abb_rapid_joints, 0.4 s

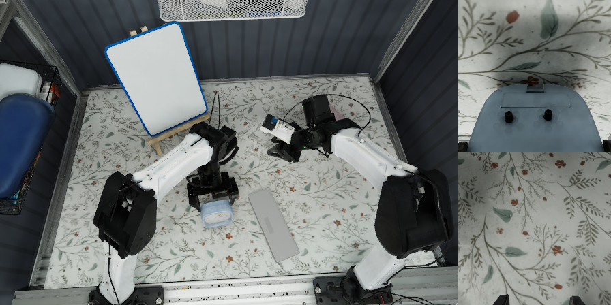R joints 11 106 74 -32 -32 -47, 402 -130 102, 26 61 -75, 91 -41 -1, 40. L joints -38 123 100 -85 16 -45, 240 54 74, -41 -5 -91, 16 -99 -2, 88. Camera 19 10 836, 45 0 -89, -5 -100 -2
T_ROB_R: MoveAbsJ [10.7,106.1,74.3,-31.6,-32.3,-46.8], vmax, fine, tool0;
T_ROB_R: g_MoveTo 39.8;
T_ROB_L: MoveAbsJ [-38.5,123.3,100.1,-84.7,16.1,-44.5], vmax, fine, tool0;
T_ROB_L: g_MoveTo 88.0;

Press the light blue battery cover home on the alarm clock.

T_ROB_R: g_MoveTo 40.2;
T_ROB_L: MoveAbsJ [-37.3,124.6,103.9,-87.9,15.8,-43.0], vmax, fine, tool0;
T_ROB_L: g_MoveTo 88.6;
